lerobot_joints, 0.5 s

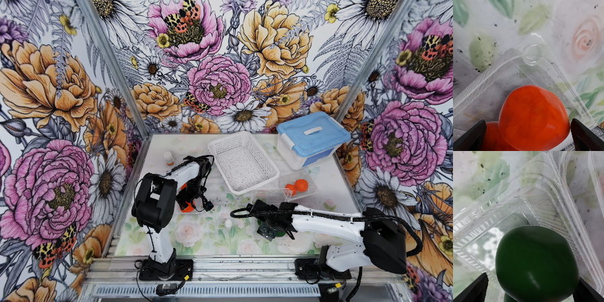R joints 60 83 45 -44 16 1, 168 -111 54, 31 -2 -95, 79 -54 28, 82. L joints -19 107 71 -68 -11 107, 265 243 54, -17 26 -95, -76 58 29, 88. Camera -120 74 891, 64 0 -77, 0 -100 0
{"right_j1.pos": 59.9, "right_j2.pos": 83.1, "right_j3.pos": 45.4, "right_j4.pos": -44.1, "right_j5.pos": 15.7, "right_j6.pos": 1.3, "right_grip.pos": 88, "left_j1.pos": -19.0, "left_j2.pos": 107.0, "left_j3.pos": 70.8, "left_j4.pos": -68.5, "left_j5.pos": -10.5, "left_j6.pos": 107.2, "left_grip.pos": 94}

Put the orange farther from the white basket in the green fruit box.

{"right_j1.pos": 60.5, "right_j2.pos": 86.3, "right_j3.pos": 43.8, "right_j4.pos": -38.4, "right_j5.pos": 15.4, "right_j6.pos": 1.9, "right_grip.pos": 87, "left_j1.pos": -18.2, "left_j2.pos": 108.2, "left_j3.pos": 67.5, "left_j4.pos": -63.0, "left_j5.pos": -11.0, "left_j6.pos": 108.3, "left_grip.pos": 95}
